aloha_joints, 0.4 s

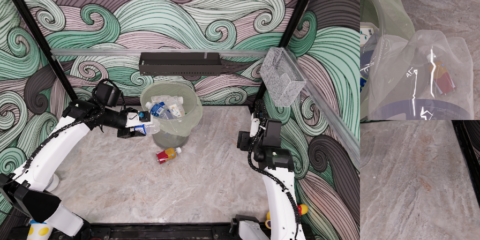R joints -8 59 64 -47 -1 -1, 298 -348 278, 75 -10 -66, -13 -99 0, 68. L joints -24 92 103 -65 28 64, 319 69 317, 28 -64 -72, -93 1 -36, 54. Camera -128 -64 881, 65 -1 -76, -1 -100 1
[-0.419, 1.610, 1.791, -1.132, 0.481, 1.112, 0.57, -0.145, 1.030, 1.122, -0.824, -0.010, -0.015, 0.73]

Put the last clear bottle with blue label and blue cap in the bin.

[-0.509, 1.862, 2.223, -1.062, 0.342, 1.008, 0.15, -0.145, 1.030, 1.122, -0.824, -0.010, -0.015, 0.73]
